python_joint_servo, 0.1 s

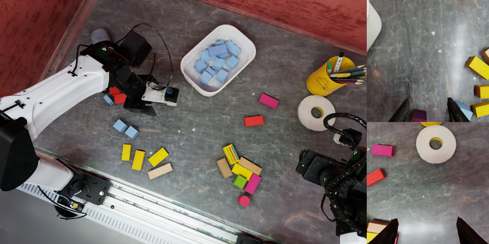R joints -1 68 48 -39 0 0, 294 -311 143, 51 -2 -86, -2 -100 1, 72. L joints -14 98 68 -55 26 67, 292 156 101, -2 -45 -89, -99 -11 8, 46. Camera 125 13 786, 21 7 -97, 35 -94 1
right.servo_j([-0.018, 1.187, 0.832, -0.679, -0.007, 0.005])
right.gripper.move(0.072)
left.servo_j([-0.236, 1.702, 1.184, -0.952, 0.462, 1.167])
left.gripper.move(0.046)

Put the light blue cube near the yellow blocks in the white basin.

left.servo_j([-0.177, 1.602, 1.066, -1.033, 0.502, 1.478])
